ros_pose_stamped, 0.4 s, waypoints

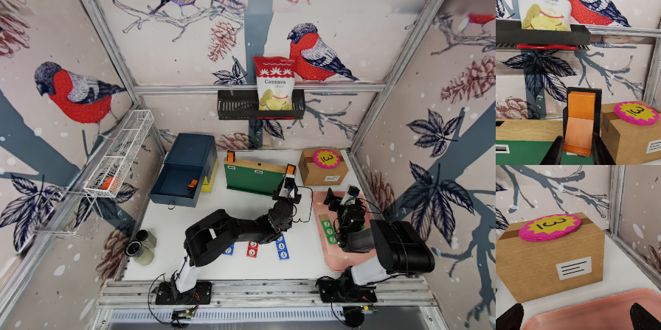R 362 -353 127, 97 -20 -15, -22 -97 -9, 96. L 351 -99 256, 97 -21 12, -22 -98 2, 24. Camera -116 61 899, 64 0 -77, -1 -100 -1
right_pose: {position: {x: 0.3616, y: -0.3525, z: 0.1270}, orientation: {x: 0.750, y: -0.115, z: 0.650, w: 0.036}}
right_gripper: {position: 0.0956}
left_pose: {position: {x: 0.3508, y: -0.0990, z: 0.2557}, orientation: {x: 0.659, y: -0.065, z: 0.744, w: 0.089}}
left_gripper: {position: 0.0238}

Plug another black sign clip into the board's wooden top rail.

right_pose: {position: {x: 0.3616, y: -0.3525, z: 0.1271}, orientation: {x: 0.750, y: -0.115, z: 0.651, w: 0.036}}
left_pose: {position: {x: 0.3509, y: -0.1021, z: 0.2505}, orientation: {x: 0.660, y: -0.072, z: 0.743, w: 0.085}}
left_gripper: {position: 0.0132}
